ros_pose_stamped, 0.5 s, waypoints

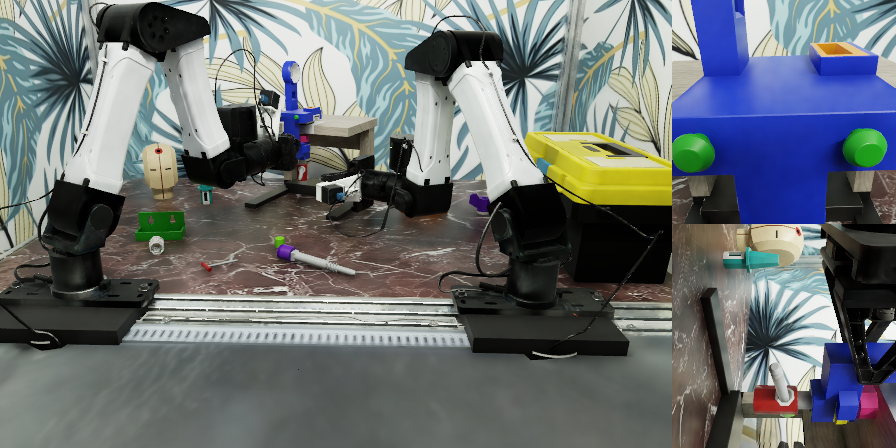R 393 -15 91, 51 86 0, 0 0 100, 3. L 438 63 149, 92 -40 1, -40 -92 1, 26. Camera -658 -73 354, 95 4 -32, 4 -100 0
right_pose: {position: {x: 0.3931, y: -0.0150, z: 0.0912}, orientation: {x: 0.188, y: 0.683, z: 0.681, w: 0.188}}
right_gripper: {position: 0.0026}
left_pose: {position: {x: 0.4384, y: 0.0633, z: 0.1486}, orientation: {x: 0.691, y: -0.140, z: 0.694, w: 0.147}}
left_gripper: {position: 0.0260}

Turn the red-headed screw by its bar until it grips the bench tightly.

right_pose: {position: {x: 0.3931, y: -0.0150, z: 0.0913}, orientation: {x: 0.188, y: 0.683, z: 0.681, w: 0.188}}
right_gripper: {position: 0.0030}
left_pose: {position: {x: 0.4544, y: 0.0565, z: 0.1473}, orientation: {x: 0.692, y: -0.143, z: 0.693, w: 0.144}}
left_gripper: {position: 0.0000}
